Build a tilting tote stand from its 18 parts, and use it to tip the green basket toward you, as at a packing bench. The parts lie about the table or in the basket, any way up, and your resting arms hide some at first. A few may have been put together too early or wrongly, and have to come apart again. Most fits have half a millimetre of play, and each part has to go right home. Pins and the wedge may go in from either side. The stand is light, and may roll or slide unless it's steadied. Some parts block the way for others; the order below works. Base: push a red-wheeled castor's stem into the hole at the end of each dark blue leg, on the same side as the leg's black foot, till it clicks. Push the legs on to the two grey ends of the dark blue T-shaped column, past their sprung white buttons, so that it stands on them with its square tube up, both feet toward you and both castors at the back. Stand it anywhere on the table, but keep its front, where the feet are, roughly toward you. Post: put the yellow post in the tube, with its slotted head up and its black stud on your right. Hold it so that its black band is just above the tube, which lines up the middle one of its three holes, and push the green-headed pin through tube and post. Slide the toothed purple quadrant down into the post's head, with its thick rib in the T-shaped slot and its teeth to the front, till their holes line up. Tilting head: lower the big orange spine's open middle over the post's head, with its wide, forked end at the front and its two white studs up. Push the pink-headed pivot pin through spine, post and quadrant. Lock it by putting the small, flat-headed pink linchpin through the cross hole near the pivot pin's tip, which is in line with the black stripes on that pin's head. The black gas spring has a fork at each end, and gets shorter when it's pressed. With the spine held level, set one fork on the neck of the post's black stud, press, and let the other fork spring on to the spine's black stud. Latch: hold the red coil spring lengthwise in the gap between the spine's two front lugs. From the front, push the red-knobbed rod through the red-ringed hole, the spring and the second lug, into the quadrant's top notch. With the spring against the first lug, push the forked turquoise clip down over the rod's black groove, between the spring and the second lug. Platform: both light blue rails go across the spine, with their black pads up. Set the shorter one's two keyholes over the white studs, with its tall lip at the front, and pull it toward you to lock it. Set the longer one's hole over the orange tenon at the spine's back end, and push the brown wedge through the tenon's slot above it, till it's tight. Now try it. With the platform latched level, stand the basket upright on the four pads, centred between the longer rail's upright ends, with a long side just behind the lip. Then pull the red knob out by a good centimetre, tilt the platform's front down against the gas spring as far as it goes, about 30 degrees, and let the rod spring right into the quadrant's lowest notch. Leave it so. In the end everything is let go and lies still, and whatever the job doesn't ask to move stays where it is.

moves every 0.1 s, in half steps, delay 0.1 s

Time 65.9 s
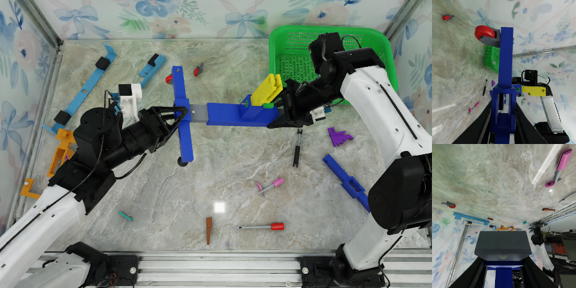C567 R532665337434575497510505401046 L484645330575523562532405497030

L501506497
R497498499 L501506497
L501504497
L501504497
R497498499 L501504497
L501504497
L501504497
R497496499 L501504497
R497496499
R491494501501498506490 L502512499499504498490
R485492502503494508490 L504520500498508497490
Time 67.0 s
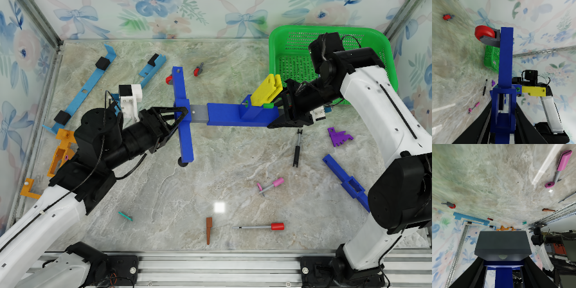C567 R532665337434575497510505401046 L484645330575523562532405497030

R482484502503492508490 L510522496496510500490
R480474503504492507490 L517522494492514505490
R480468491501496506490 L520520490493510507490
R477464479500500507490 L523516488494506509490
R476472473496504512490 L525516487496504505490
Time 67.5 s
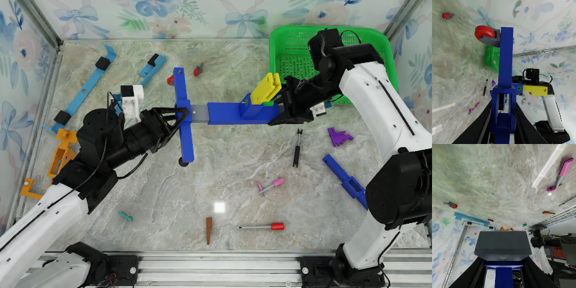C567 R533665339436577498512507401046 L484647331576523561531405497030

R475476468496508517490 L526516489497502502490
R471480469497506521490 L528512487500506496490
R468484475497502525490 L531510485499510491490
R462478488503496527490 L526504489498514489490
R458474498504490528490 L522498491497518488490
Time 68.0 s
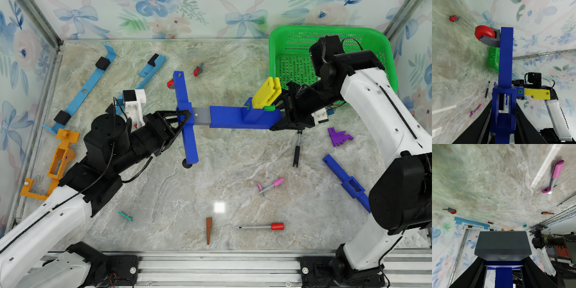C567 R535668337437578498508504400046 L485650331572524565532405499030

R458466500504488526490 L523494488497522492490
R456460501505484523490 L524492485495526496490
R458456498503486520490 L524492482497522502490
R462450488501490516490 L524492482497520507490
R465460477497496518490 L525498480496516505490
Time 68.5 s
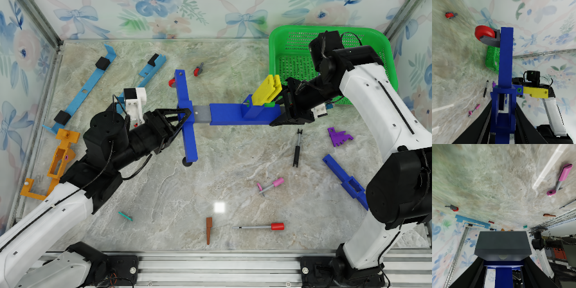C567 R534666340437578499512509401046 L485649332574523563531405498030

R465472470494500520490 L524504478497512502490
R462476469494500520490 L524508478497512502490
R464474468494498520490 L524506478497512499490
R468470475496498519490 L520496483501512497490
R470472479499500517490 L516490488503510498490
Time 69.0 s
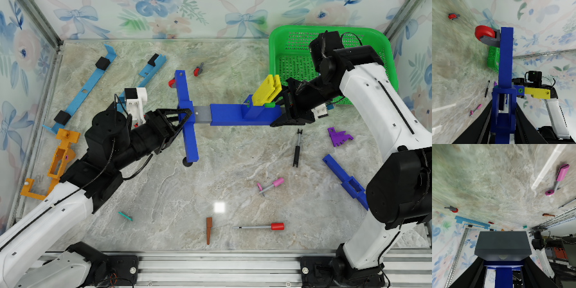C567 R535667339437578498511506401046 L485650332573525563532405500030

R473474479498500515490 L514488489503510498490
R478476480499500513490 L513486490503508498490
R482478483497502511490 L510484494505506497490
R481478481497502511490 L510484494505506497490
R481478481497502511490 L511484491505508497490
R481478481497502511490 L509484492505508497490
R481478481497502511490 L509484492505508497490
R481478481497502511490 L511484491505508497490
R480478484500500512490 L511484491505508497490
R481480488500498512490 L509484492505508497490
R481482493502496511490 L509488492503508498490
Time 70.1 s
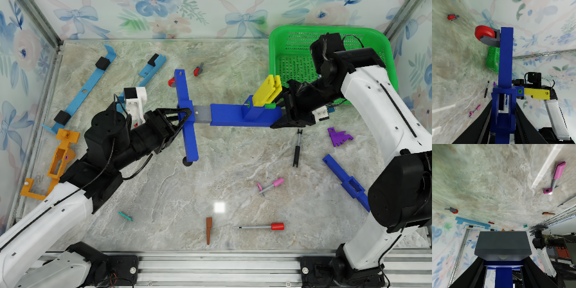C567 R535667338437578498508505400046 L485649332573524564532405499030

R481486493502496511490 L511492491502508499490
R480486494502494511490 L511492491502508499490
R481486493502496511490 L510492494502506499490
R482486494502496511490 L510492494502506499490
R482486494502494511490 L510492494502506499490
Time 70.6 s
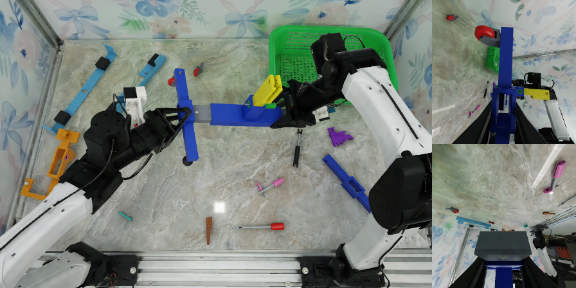C567 R535666338437578499508505400046 L485649332573524564532405498030

R482486494500494512490 L509492492502506499490
R481486496500494512490 L510492494502506499490
R482486494499494510490 L510492494502506499490
R481486496500494512490 L510492494502506499490
R481486496502494511490 L509492492502506499490
R486490497500496507490 L508494495
R491494496500498504490 L505496497500504500490
R496498498501498502490 L503498498500502500490
R497498499 L502498499
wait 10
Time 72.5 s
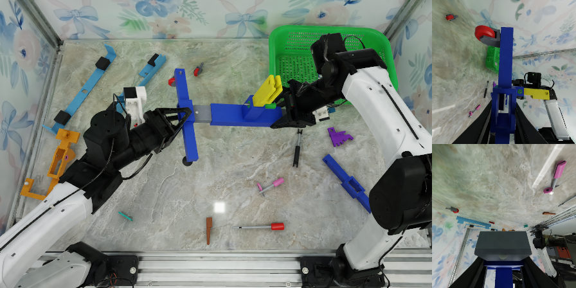C567 R535666338437578499508505400046 L485649332574524563532405498030

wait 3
R491498501500498504490 L503502498501506494490
R486496504500494507490 L507506496502514492490
R484486505500492504490 L510506494500516496490
R483478506502490503490 L516508492498516501490
R480474498501494502490 L520512490499508506490
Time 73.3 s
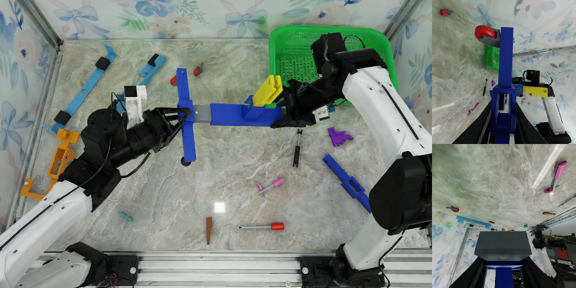C567 R535665338438578500509507401046 L486648331578521559529404495030

R478480488496500505490 L520518490496502509490
R476494477492504510490 L520524490496496505490
R476498473491508513490 L520526490496494500490
R472502478493506519490 L518522491497496495490
R467504485495500522490 L517518489497500488490
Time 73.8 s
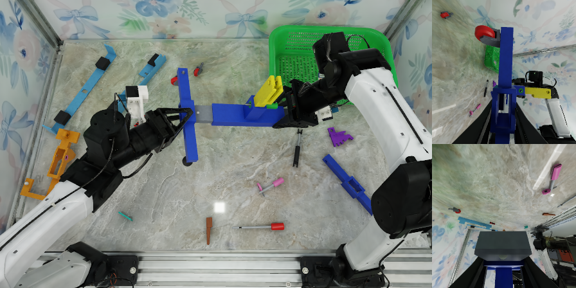C567 R536666336439579501505505400046 L486650331575523562532405496030

R462498503499492524490 L516512492496506486490
R461494513501486528490 L518504496498510485490
R460484518503484524490 L518500496496514490490
R459478521501480521490 L521500492495518496490
R461470513500482514490 L521500489495516503490
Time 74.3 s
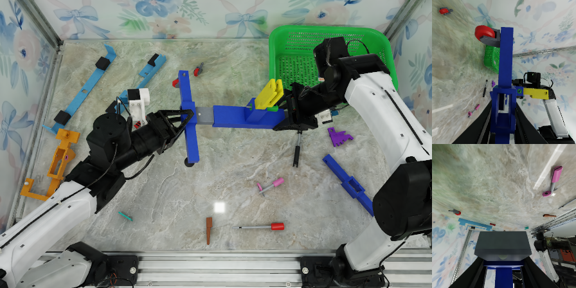C567 R537667337439579502507507400046 L487651332577520561528404496030

R464466503497486511490 L523498488495514508490
R467470485494496509490 L527506486495508510490
R469478472491500508490 L526516481495504510490
R469490465489504512490 L528520480496500505490
R467492462487506517490 L526518481497496499490
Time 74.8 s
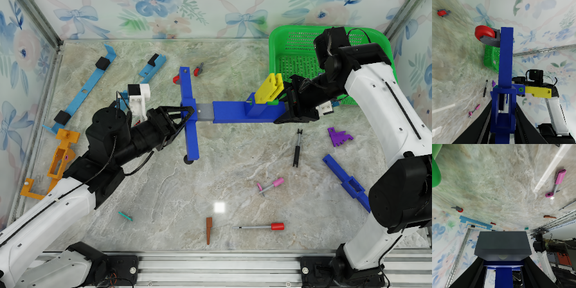C567 R537665339441580502508508401046 L487650333576523561532405496030

R460496471490504522490 L523512483499500491490
R455498481494498528490 L520508483500502486490
R451494497497490530490 L519502486499510484490
R450490510500484531490 L519496488498514485490
R450480515503482527490 L520490490498518489490
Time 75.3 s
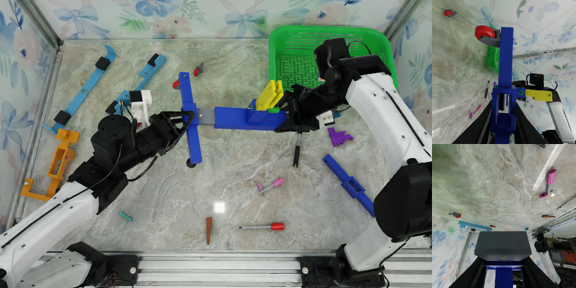C567 R538668336441580502504505400046 L487653332574522563531405497030

R450476517501478525490 L520492487496522493490
R454474503498484523490 L524492485496516498490
R458474489494492520490 L525492484498508501490
R460478480491496520490 L525498484498506501490
R460480480491496520490 L524498482500506500490
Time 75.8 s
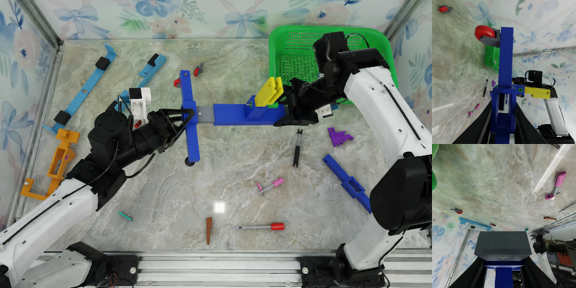C567 R537667339440580502509509401046 L487652333577521561529404497030

R460480480491496520490 L524498482500508500490
R465482482490498518490 L522496486500506500490
R469486484491498515490 L519494488
R474490485490498514490 L516492492502504499490
R477492486490500511490 L513490494502502499490
R483494487492500510490 L511486495503500498490
R481494488492500510490 L511486495
R481494488492500510490 L511486495
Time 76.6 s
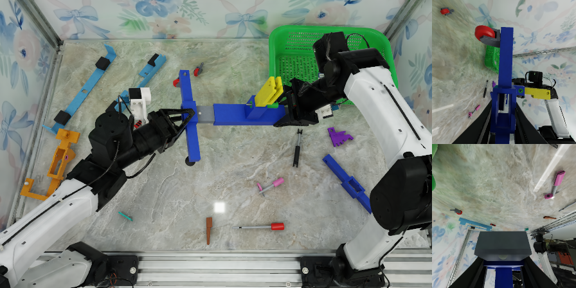C567 R537667339440580502508508401046 L487652333576521562529404497030

R481494488492500510490 L511488495
R481494488492500510490 L511486495
R481494488492500510490 L511486495
R481494488492500510490 L511488495
R481494488492500510490 L511488495
R481494488492500510490 L511488495
R481494488492500510490 L511488495
R481494488492500510490 L511486495
R481494488492500510490 L511488495
R481494488492500510490 L511488495
R481494488492500510490 L511488495
R486496492494500506490 L508490497
R491498494496500505490 L506494499502500499490
R496500498498500501490 L502498499
R496500498
R496500498
R496500498
hold
R496498498
R496500498
R496500498
R496500498
R496498498
R496498498
hold
R496498498
R496500498
R496500498
R491498501500496504490 L503502498506504494490
R486498504500492507490 L507504496509510487490
R483488506500490504490 L511504495507512493490
R481478507501488502490 L515504493503514501490
R477474498499494503490 L518508491499506506490
R473478484496500505490 L520514490498500508490
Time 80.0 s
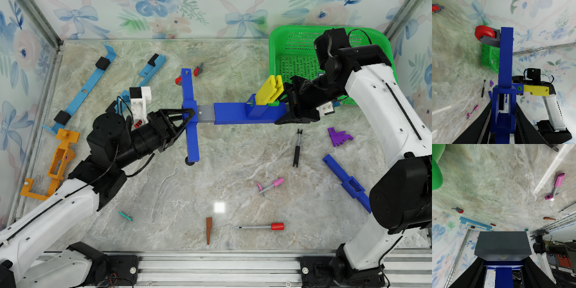C567 R538665340441581503510511401046 L487650333579516560526404491030

R474494474494504509490 L520524487496494505490
R474500467491508513490 L520522487497492499490
R469506472492504521490 L518518487497494492490
R463508483494500528490 L517512489499498484490
R457502503497490530490 L516504492499506484490
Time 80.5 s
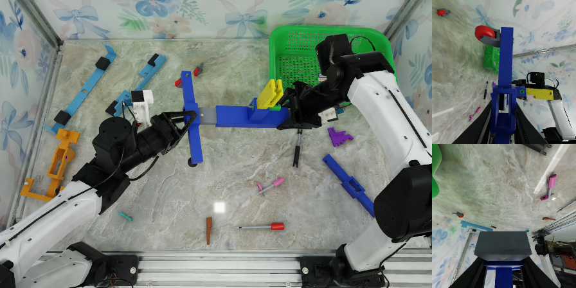C567 R539667337443582504505508400046 L488654332576518563529405493030

R455496514500484531490 L517494497499512484490
R454482521503480527490 L518488496500518488490
R453476522502476522490 L519490493497520495490
R458468512501480516490 L522490491497516502490
R461462498497488511490 L525490487496514509490
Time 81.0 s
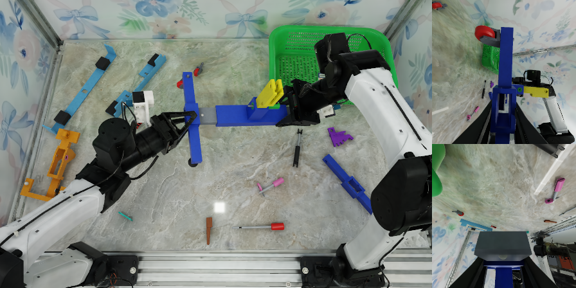C567 R539668341442581504510512401046 L488654333578515561524403493030

R464468480492496510490 L527498486497506511490
R465476467488502507490 L526508481496502512490
R466488460487504513490 L527514479497496507490
R465492458487508517490 L526510481499494498490
R458498467490504525490 L523506483501498490490
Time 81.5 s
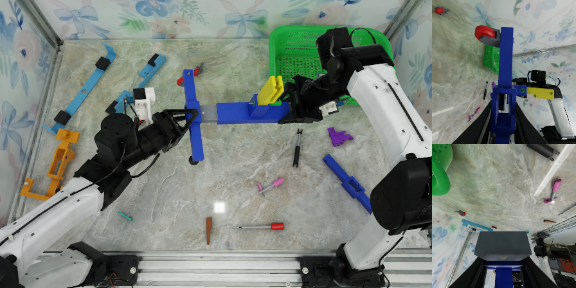C567 R540666340445583505507511401046 L489653334576519562530405494030

R451504479493498530490 L519502486501502483490
R447500498497488533490 L518496487500510481490
R445494511500482533490 L518490491500516481490
R445480518500478531490 L520482490501520487490
R446474520500474526490 L520484487499524494490
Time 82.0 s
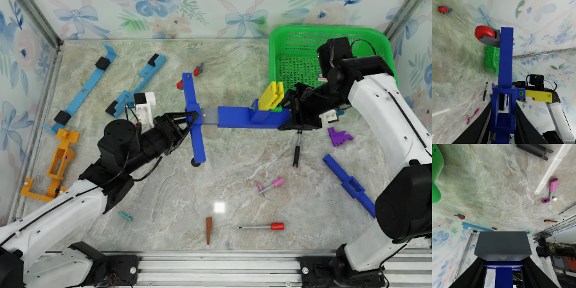C567 R540669338444582505504509401046 L489656334576517563526404495030

R451472500497482521490 L523486483499516498490
R456474483494492520490 L526488481500510500490
R457480473491498520490 L526496481499506503490
R457482473488498519490 L526496481501506502490
R457480477491496520490 L524494482500506500490
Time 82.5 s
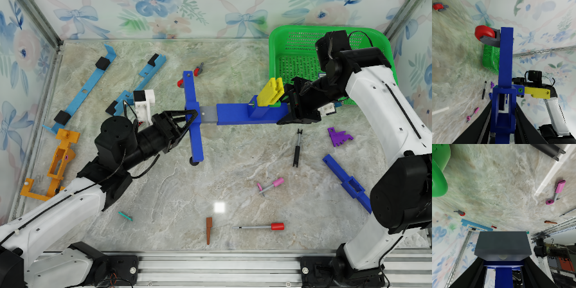C567 R539668341443582504509511401046 L489655334577517562526404494030

R462480481494496518490 L522490486502506499490
R466482483493496516490 L519488488502506499490
R472486485494498513490 L515486490503504498490
R472486485494498513490 L515486490
R475488487493498511490 L515484493503502498490
R480490487494500509490 L511482495
R480490487494500509490 L511482495
R480490487494500509490 L511482495
R480490487494500509490 L511482495
R480490487494500509490 L511482495
R480490487494500509490 L511482495
R480490487494500509490 L511482495
R480490487494500509490 L511482495
R480490487494500509490 L511482495
R480490487494500509490 L511482495
R480490487494498509490 L511482495
R480490487494498509490 L511482495
R480490487494500509490 L511482495
R480490487494500509490 L511482495
R485494491495500508490 L510488496
R490496495498500504490 L505492497502500499490
R493498497 L503496498
R496498498499500503490 L502498499
R496498498
R496498498
R496498498
R496498498
R496498498
R496498498
R496498498
R496498498
R496498498
R496498498
R496498498
R496498498
R496498498
R496498498 L496498498
R496498498 L491496496
R496498498 L489496497
R496500498 L485496498500498500490
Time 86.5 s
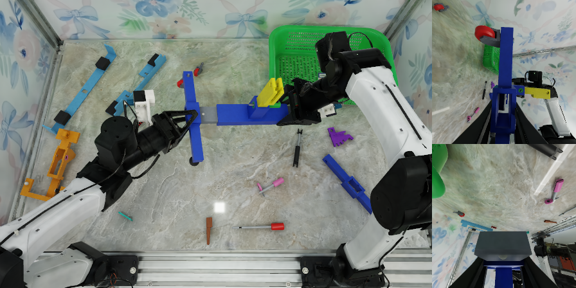C567 R539668340443582504509511401046 L489655334577517561526404494030

L480496498
L481498500
L482500502
L484502505501494502490
R504502502 L484502505501492502490
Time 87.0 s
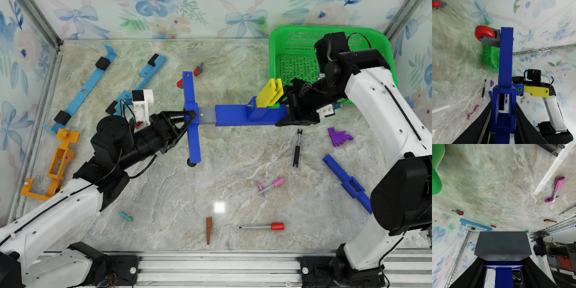C567 R538668340442581503509511401046 L488654333579516559525403494030

R504500502 L484502505501492502490
R504500502 L484502505501492502490
R504500502 L486504504499492503490
R505502504 L487508506499492503490
R507502503 L488510507498492504490
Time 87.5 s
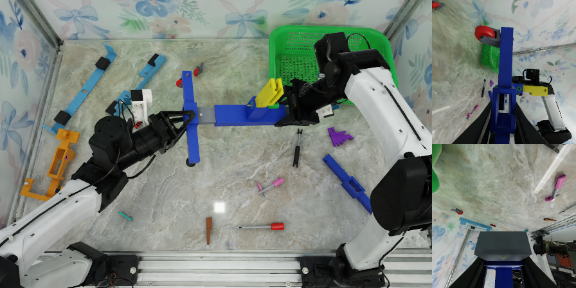C567 R538667340441580503509510401046 L488653332579515559525403492030

R508504505 L491510508497492502490
R508504505 L491506508498494501490
R510506505501502494490 L494502506
R510504505501500494490 L496502505
R510504505501500494490
R510504505501500494490 L498502504
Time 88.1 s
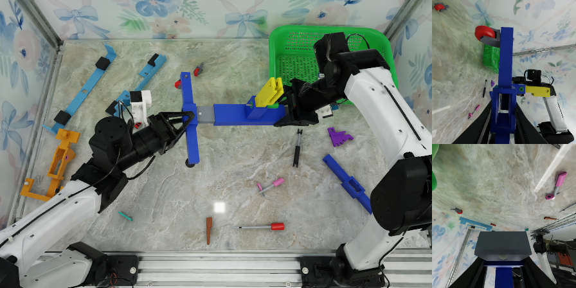C567 R537667339440580503509510401046 L487654332578517560526404494030

R509504504501500494490
R507504503
R507504503
R507504503
R504504502
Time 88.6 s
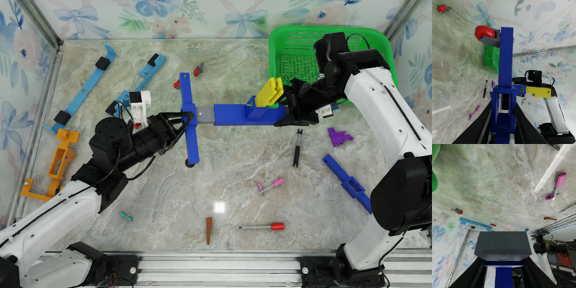C567 R537667340440580503509510401046 L487655333577517561526404494030

R504504502 L501496502
R503506501
R503506501 L503496501
R503506501
R502504499
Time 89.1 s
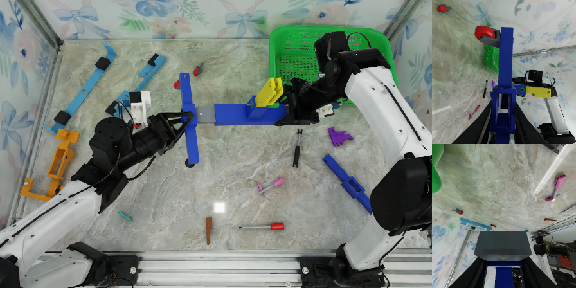C567 R538667340441581503509511401046 L487655333577517561526404494030

R500504500
hold
hold
hold
hold
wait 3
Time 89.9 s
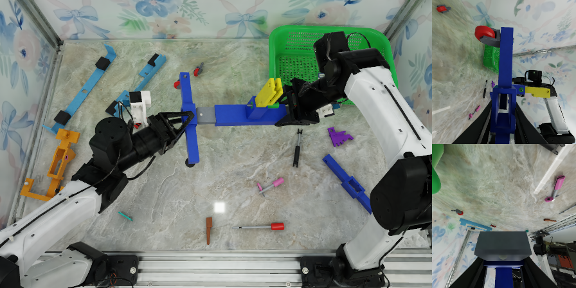C567 R538668340442581503509510401046 L487654333577517561526404494030

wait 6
L499500503504502495490
L500504504505506490490
L506506501504506491490
L506508494501506494490
L507506489501506497490
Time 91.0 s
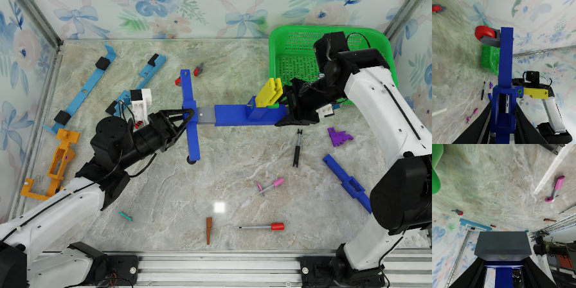C567 R538668340442581503509510401046 L487654335578513561522403492030

L510508489
L510512489
L509516492
L508516490
L508514490
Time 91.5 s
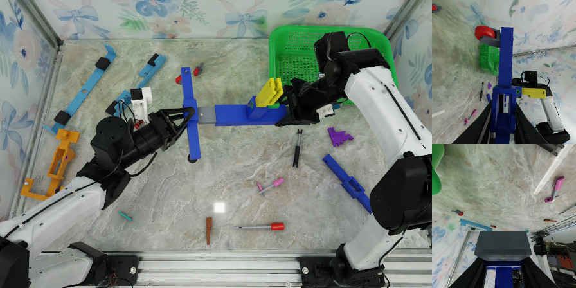C567 R538668340442581503509510401046 L488653335578511561521403490030

L507514489
L507514489
L507514489
L505514490
L505514490
L504512491
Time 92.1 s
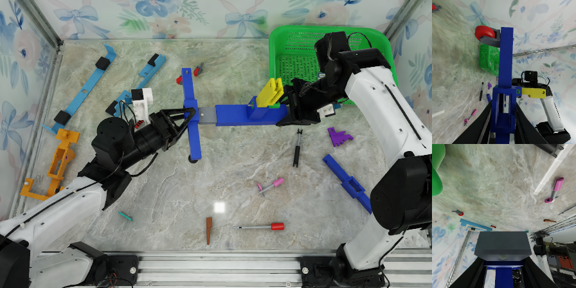C567 R539668340442582503509510401046 L488654335579511561521403490030

L503510493
R497498499 L502508496
R496498500 L502506496
R497498499 L502504496
R497498499 L502504496
R497496499 L502504496
R497498499 L502504496
R497498499 L502504496
R497498499 L501504497
R497498499
R497498499
R497498499
